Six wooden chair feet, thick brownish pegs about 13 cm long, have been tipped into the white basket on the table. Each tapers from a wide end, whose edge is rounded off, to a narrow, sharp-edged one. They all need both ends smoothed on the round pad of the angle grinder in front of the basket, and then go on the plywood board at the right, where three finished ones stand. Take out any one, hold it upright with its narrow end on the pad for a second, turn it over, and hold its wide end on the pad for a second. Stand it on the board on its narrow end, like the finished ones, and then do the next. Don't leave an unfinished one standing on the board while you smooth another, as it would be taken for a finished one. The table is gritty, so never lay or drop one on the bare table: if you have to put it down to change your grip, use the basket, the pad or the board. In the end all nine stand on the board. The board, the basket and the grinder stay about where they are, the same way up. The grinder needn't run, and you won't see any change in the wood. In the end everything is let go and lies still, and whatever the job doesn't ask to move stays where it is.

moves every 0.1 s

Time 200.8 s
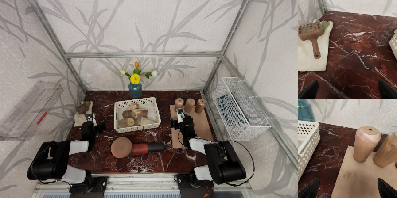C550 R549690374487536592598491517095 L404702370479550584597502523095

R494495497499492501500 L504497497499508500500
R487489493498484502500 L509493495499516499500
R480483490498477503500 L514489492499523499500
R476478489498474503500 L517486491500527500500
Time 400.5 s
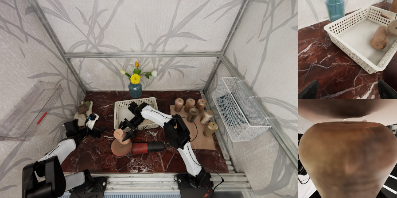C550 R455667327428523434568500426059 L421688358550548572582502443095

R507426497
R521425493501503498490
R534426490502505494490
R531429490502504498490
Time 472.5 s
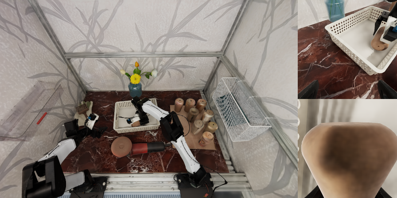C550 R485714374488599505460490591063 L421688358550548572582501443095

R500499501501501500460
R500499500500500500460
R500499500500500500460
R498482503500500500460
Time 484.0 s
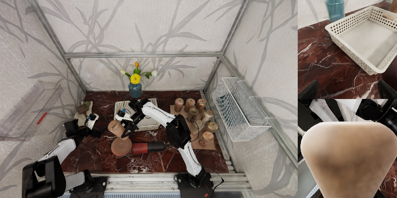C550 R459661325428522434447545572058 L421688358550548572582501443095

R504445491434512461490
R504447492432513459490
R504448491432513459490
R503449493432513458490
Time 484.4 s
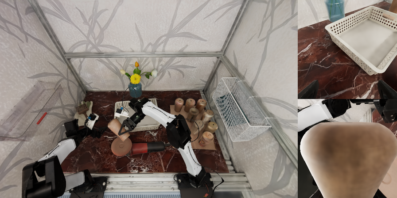C550 R458660326428523435498594535058 L421688358550548572582501443095

R503449493432513458490
R502449493432514458490
R501454494431514458490
R501456494431514457490
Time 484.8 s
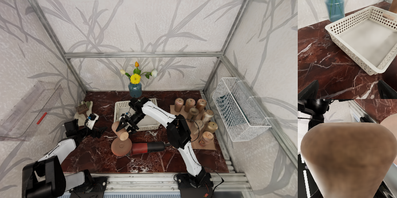C550 R457660327428524435550583475058 L421688358550548572582501443095

R502453493432514458490
R502451493432514459490
R502451493439512466490
R503450492447510473490
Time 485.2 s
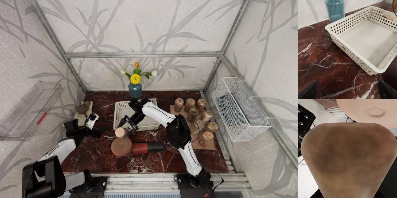C550 R457662328428526436569522431058 L421688358550548572582501443095

R503457492463506488490
R503464491475502500490
R503470490484500508490
R502471491488499512490
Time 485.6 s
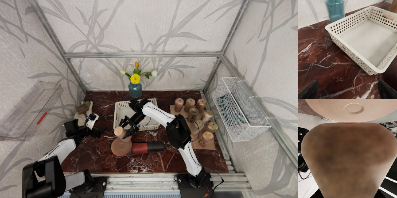C550 R457665328429526435567498426058 L421688358550548572582501443095

R501474491489499513490
R500472493490500514490
R500472494491500515490
R500468494491500515490
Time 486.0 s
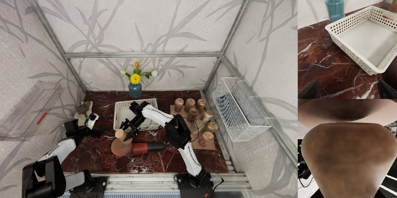C550 R458671327429526435566494425058 L421688358550548572582501443095

R499462495493499517490
R500461494493499517490
R500461494493499517490
R500461494493499517490
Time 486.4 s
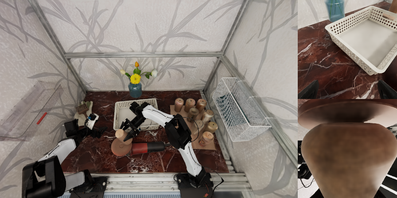C550 R458671327428525435566493425058 L421688358550548572582501443095

R500461493494498516490
R500461493494498516490
R500461493494498516490
R499461493494498516490
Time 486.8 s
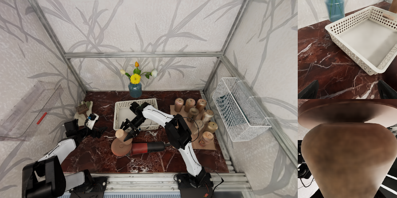C550 R458671327428525435566494425058 L421688358550548572582501443095

R500461493494498516490
R500463494494499515490
R501466497494499513490
R502472498493499510490
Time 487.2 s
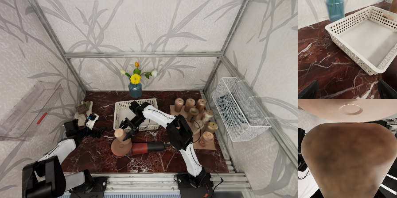C550 R457664326427519434567501426058 L421688358550548572582501443095

R501482499493499506490
R500491500493500504490
R500498500494500501490
R500502501496500500490
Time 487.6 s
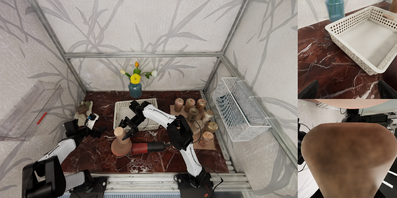C550 R457660325427512433568501427058 L421688358550548572582501443095

R500503501
R500504501
R499504501
R499505501
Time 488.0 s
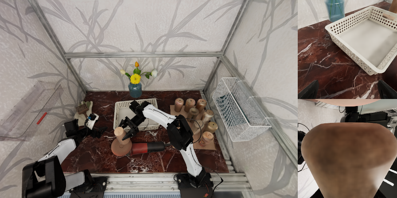C550 R457660324427511432568499427058 L421688358550548572582501443095

R498505502
R498504502
R499504501
hold
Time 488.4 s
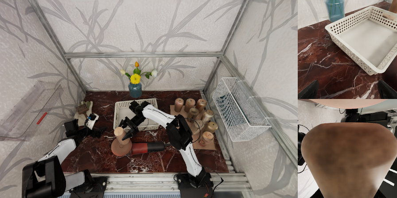C550 R457661325427511432568498427058 L421688358550548572582501443095

hold
hold
R500510500
R500517500
R500519500
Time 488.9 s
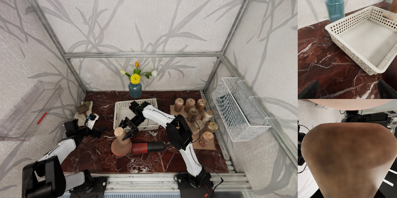C550 R457662325427511432568499427058 L421688358550548572582501443095

R500522500
R500521500
R501520500
R501517499
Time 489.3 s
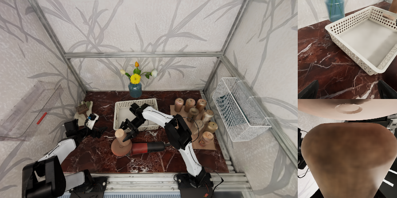C550 R457667325427511432568499427058 L421688358550548572582501443095

R501516500
R501515499
R500515500
R501515499
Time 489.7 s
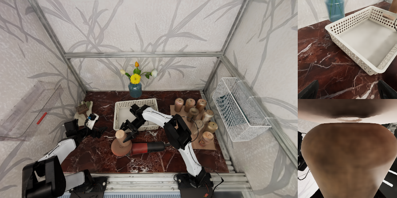C550 R457669325427511432568500427058 L421688358550548572582501443095

R501514500
R501512499
R501510499
R501510499
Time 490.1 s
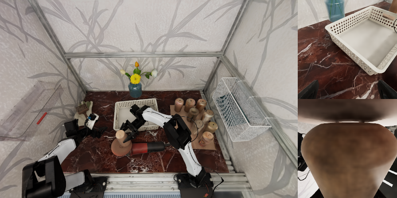C550 R457670325427511432568500427058 L421688358550548572582501443095

R501510499
R501510500
R501510500
R500510500501501497490
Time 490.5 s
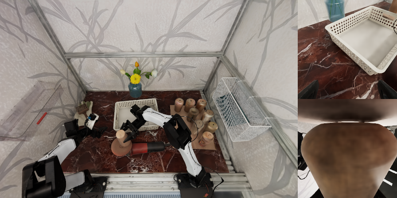C550 R457670325427508432568500426058 L421688358550548572582501443095

R500510500
R500509499502500497490
R499508498504500495490
R498509497505500494490
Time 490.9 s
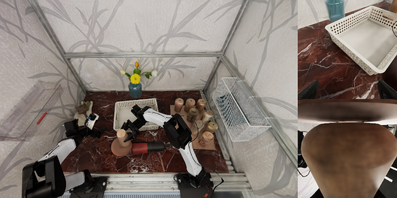C550 R458670326426505433567499426058 L421688358550548572582501443095

R498509498505500495490
R499508498505500495490
R499508498504500496490
R499508498503500496490
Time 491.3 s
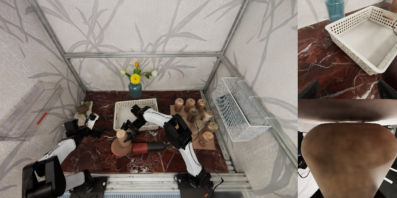C550 R457670325426507433567500426058 L421688358550548572582501443095

R500508499502500496490
R500508500502500497490
R500508500501500497490
R500508501
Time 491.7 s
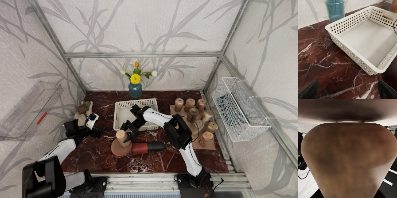C550 R457670325427509433568501426058 L421688358550548572582501443095

R500508501
R501508501
R501508501
R501507502
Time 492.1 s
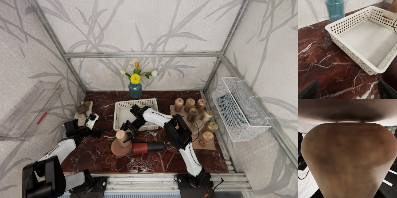C550 R457670325427510433568501427058 L421688358550548572582501443095

R501508502
R501508502
R501507502
R500507502
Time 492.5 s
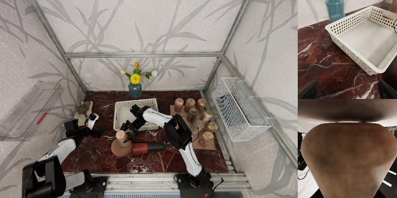C550 R457670325427510432568502427058 L421688358550548572582501443095

R500483502
R500460502
R501442503504501495490
R503424503507501495490
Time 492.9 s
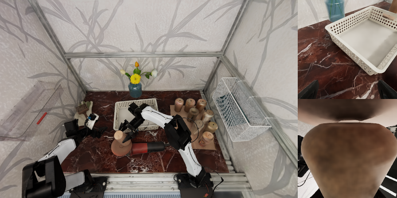C550 R456668325429525434568500427058 L421688358550548572582501443095

R505427501502501501490
R511424498503502503490
R518428496504503500490
R515431496503502504490
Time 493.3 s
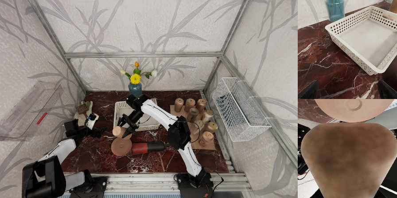C550 R457657328432542440567503426058 L421688358550548572582501443095

R524434501506504505490
R535449503506507503490
R532454502505506504490
R536451502510507507490
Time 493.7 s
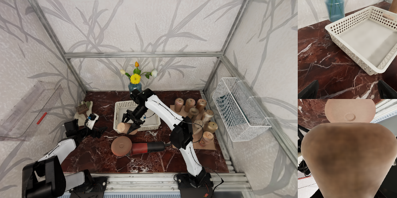C550 R466656333435556448563501423058 L421688358550548572582501443095

R537452500514506508490
R529455496511505510490
R528461500514505509490
R528469504517505508490
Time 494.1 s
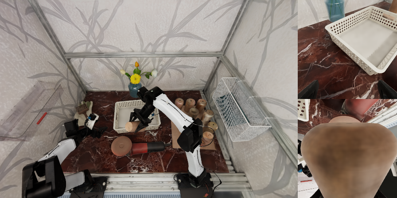C550 R477656334439568459560506420058 L421688358550548572582501443095

R521469502514503510490
R522471505517503509490
R523473507520503508490
R516471503516502510490
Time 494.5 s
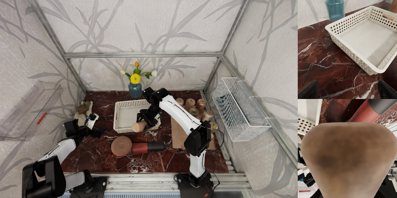C550 R487660337446579471559511420058 L421688358550548572582501443095

R518472506518502509490
R519475509521502507490
R525481510523502504490
R528482512525502503490
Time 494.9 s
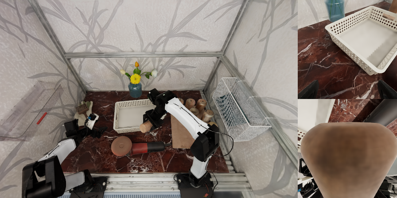C550 R498665340455588486559517421058 L421688358550548572582501443095

R527482514527501502490
R525484516528501501490
R523485518529500500490
R522485519529499500490
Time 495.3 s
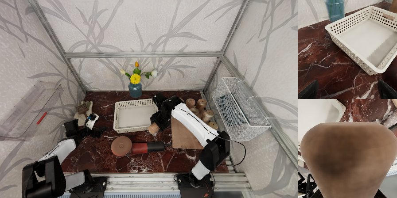C550 R510670342470595504562523425058 L421688358550548572582501443095

R521485522529499499490
R520485523529499499490
R519485524530498498490
R519485525530498498490
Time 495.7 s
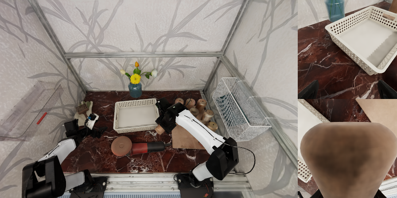C550 R521676346486596523569526432058 L421688358550548572582501443095

R519484526530498497490
R518484528531498496490
R517483529531499495490
R516483530531499495490
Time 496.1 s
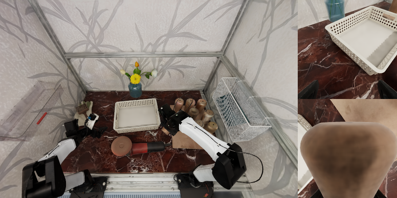C550 R532681349504591540575524439057 L421688358550548572582501443095

R515481531531499495490
R515481531531499494490
R514480531531500494490
R514479532532501493490
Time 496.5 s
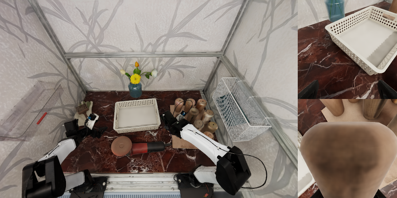C550 R541686352520581555580518443057 L421688358550548572582501443095

R513478532532502493490
R512477533532502492490
R512475533531504492490
R512475533531505492490
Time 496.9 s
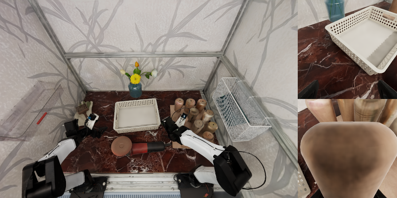C550 R550690356537564567583510445057 L421688358550548572582501443095

R512477533530507491490
R512480531529508490490
R513480530528510490490
R513478529528512491490
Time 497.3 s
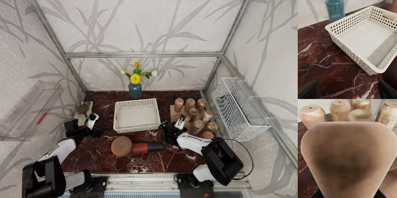C550 R556694360553544572581498442057 L421688358550548572582501443095

R513477528527514492490
R514477527527515493490
R509475522524512498490
R508477520522512499490
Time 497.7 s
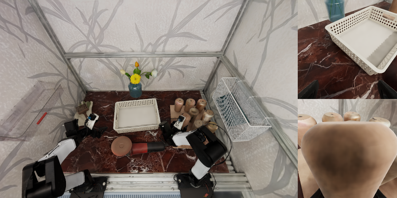C550 R561696364568525569573490432057 L421688358550548572582501443095

R507477518521511500490
R507481519519511500490
R503480518518508504490
R500478519518507505490
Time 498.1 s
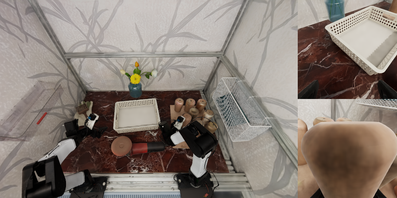C550 R565697365576513563564485425057 L421688358550548572582501443095

R500478519518507506490
R501483519517508505490
R503486517515508504490
R503487517515507504490
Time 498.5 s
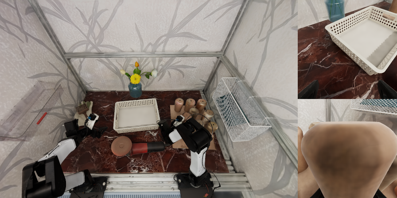C550 R566697367582506557557485419057 L421688358550548572582501443095

R501485515514505506490
R499483514514503507490
R498480513514501508490
R498482512513501508490
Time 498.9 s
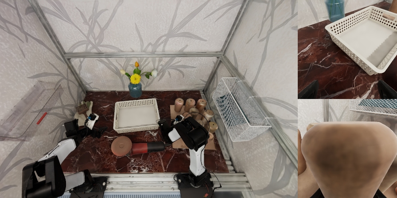C550 R567697368583504555555486418057 L421688358550548572582501443095

R499483511513501508490
R499484510512500508490
R499485510511500508490
R498487508509500506490
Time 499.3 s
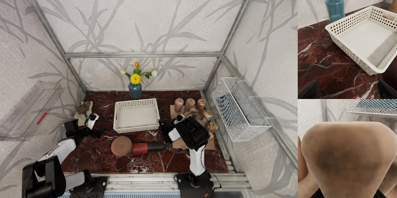C550 R567695369584503554554492416057 L421688358550548572582501443095

R497490507506499505490
R498494504504498504490
R499499502501498502490
R499502501
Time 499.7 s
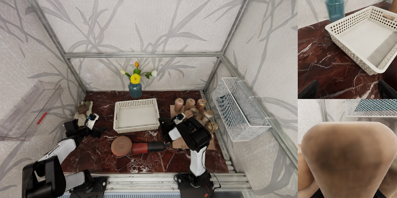C550 R566692370584502554554500416057 L421688358550548572582501443095

R500505500498498500490
R500506499497498500490
R500505500497498500490
R499504501497499500490
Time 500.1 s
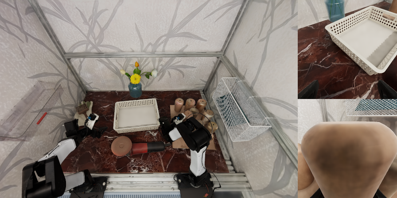C550 R567692370584503555555500416057 L421688358550548572582501443095

R500503500
hold
hold
R499498502
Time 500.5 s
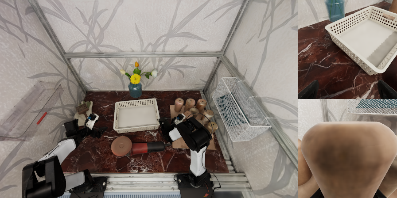C550 R567694370583504555555496417057 L421688358550548572582501443095

R499497502
R499497502
R500498501
hold
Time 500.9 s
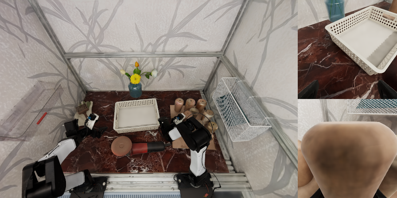C550 R566693370583504555555498417057 L421688358550548572582501443095

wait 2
R500508500
R500516500
R500519500
R500524499
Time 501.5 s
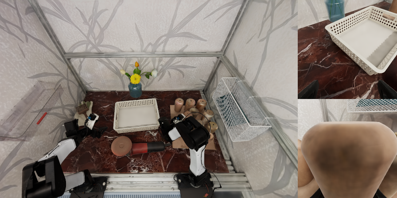C550 R566695371583504555555500417057 L421688358550548572582501443095

R501523498
R501521498
R501519498
R501518498
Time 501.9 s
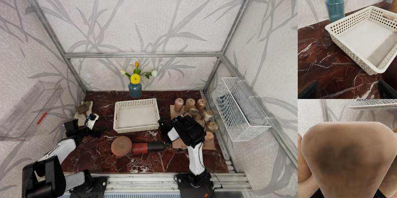C550 R566699371583504555555500417057 L421688358550548572582501443095

R501518498
R501517497
R501516497
R501515498
